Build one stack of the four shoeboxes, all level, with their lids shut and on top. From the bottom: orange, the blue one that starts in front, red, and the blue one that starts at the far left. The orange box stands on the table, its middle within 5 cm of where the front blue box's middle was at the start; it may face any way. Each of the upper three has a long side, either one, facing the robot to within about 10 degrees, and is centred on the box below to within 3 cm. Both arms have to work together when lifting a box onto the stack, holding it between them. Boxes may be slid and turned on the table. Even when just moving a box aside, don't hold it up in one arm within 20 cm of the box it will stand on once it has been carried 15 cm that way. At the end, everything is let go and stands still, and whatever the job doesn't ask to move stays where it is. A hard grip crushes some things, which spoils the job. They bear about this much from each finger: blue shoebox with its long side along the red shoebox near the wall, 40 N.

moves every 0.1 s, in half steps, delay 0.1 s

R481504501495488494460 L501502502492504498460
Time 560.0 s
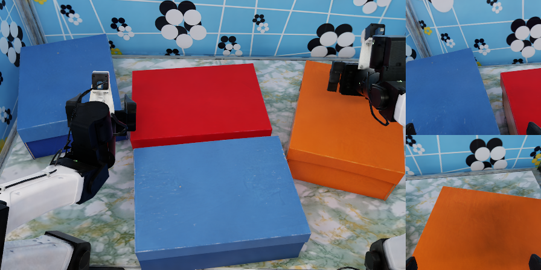C549 R585642424505551586600503492094 L443646407485513598598514513095

R465510500491474489460 L503506503487506494460
R431518501483450480460 L508506507474512488460
R401522502479432473460 L514500510467518484460
R377520501476416468460 L516502509458522479460
R370522497477406466473 L520518502448526478474
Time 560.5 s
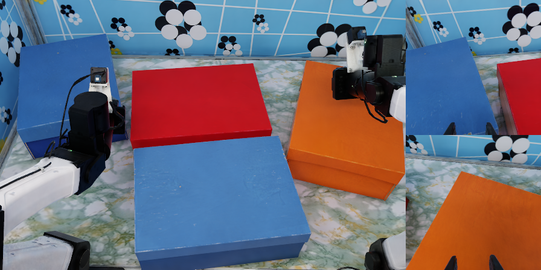C549 R577647424493559580599494513018 L443646408489526596599512508018

R371534491475404465491 L524546495439528480491
R373546486475404465500 L526566491434530485500
R391554480477418470500 L525582486436526490500
R411554478483430474500 L523578484443522494500
R445534480488454484500 L519548485464516496500
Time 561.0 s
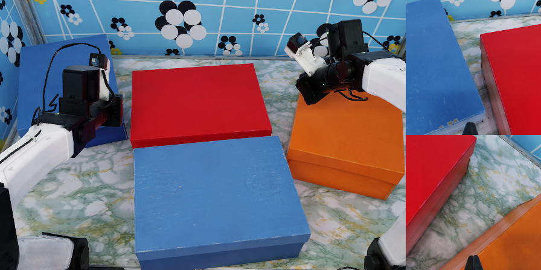C549 R554655424468575558576483563000 L444654409505557582600503492000

R469510487496472493500 L513520491482512497500
R483494493499484498500 L506498495494506498500
R486488498502490501500 L504488501
R485486500501492502500 L503486505
R485488500501492502500 L502484507
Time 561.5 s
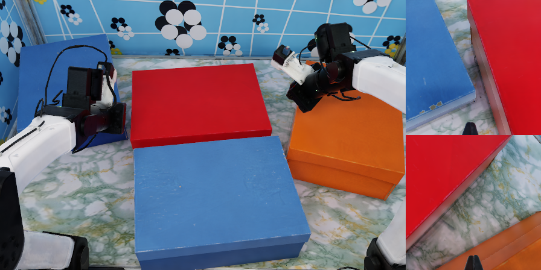C549 R551659422466579551565481573000 L446660407509567573599501487000

R487488500501494502500 L502486507
R490496499 L501492504
R494500498
hold
hold
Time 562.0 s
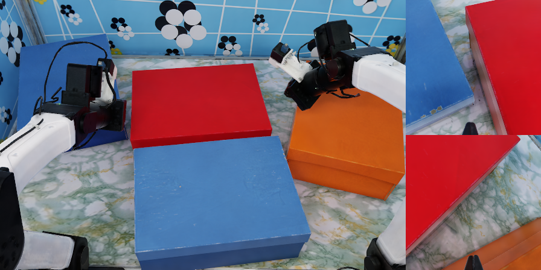C549 R549658422463578550563481575000 L447658408510566574599501486000

hold
hold
R487522500498488493500 L502524499489504501500
R473542498495474488500 L506548500476510503500
R468560495491468483500 L511564499469512506500
R472570488489466480500 L515568498467514505500
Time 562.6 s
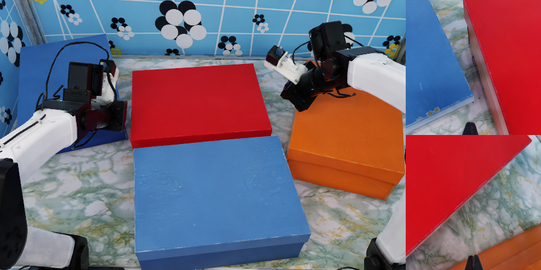C549 R546661423462580546557481580000 L447662409511571570599501484000

R475556480492470485500 L522552496474512503500
R474542476493474494500 L528538496480512503500
R464518479498480501500 L540516497490512497500
R456506481498484506500 L552502499496512493500
R451498483499486510500 L561492499501516488500
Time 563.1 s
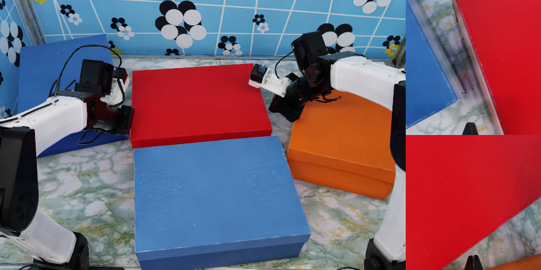C549 R540670420460584536542482589000 L450670410513580559598500478000

R450492485502486515500 L560488501503516484500
R451490496501486517500 L563486506503518482500
R449488502500486521500 L574482511506522479500
R457490525498490520500 L587480523508524479500
R464492544498492520500 L597478531508528479500
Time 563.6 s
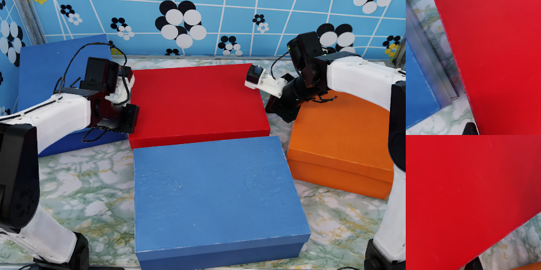C549 R538670421460584536541482589000 L453669411515580558597499477000

R473492563496496520500 L612476545510530480500
R478494569494496519500 L620474552513532479500
R477496570492496519500 L625472558513532479500
R475498570492496519500 L628468561515530477500
R473500563491494518500 L628466563515530477500
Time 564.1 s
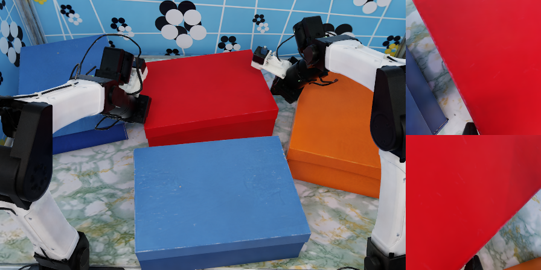C549 R544670439462584540549481585000 L460670419517580557596499472000

R471504556487492517500 L628464563515528477500
R463508539485490516500 L621464556515526477500
R460512522483490516500 L614462550515526477500
R452516499481488515500 L605462539515524477500
R448518491481486515500 L601462534515524477500
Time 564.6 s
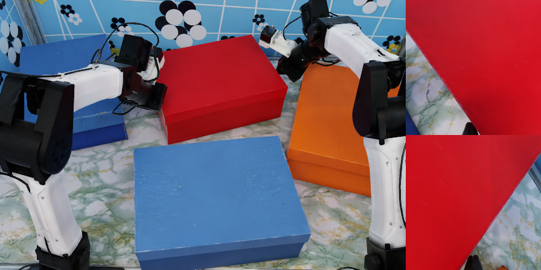C549 R550669458465583544554480582000 L468670430520580556595499468000

R446518484481486515500 L600462527515522477500
R445518482483486516500 L599462525515522477500
R443520475483484516500 L598462522515522477500
R441520474483484516500 L594460521517522478500
R451520475483488514500 L581468515514520481500
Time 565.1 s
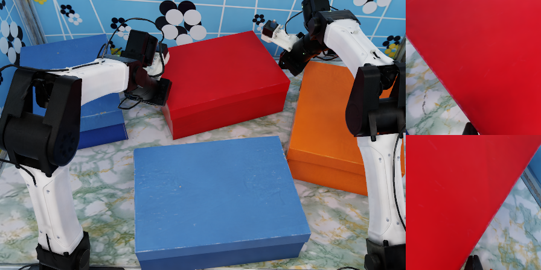C549 R552669463466583543556481581000 L470670433520580556595499467000

R461520476486490511500 L568474510511516484500
R473520478487492509500 L557480506508512488500
R486520483490496505500 L546488505507510492500
R501520490491500502500 L533496501504506495500
R518520495492504498500 L520504497500502500500
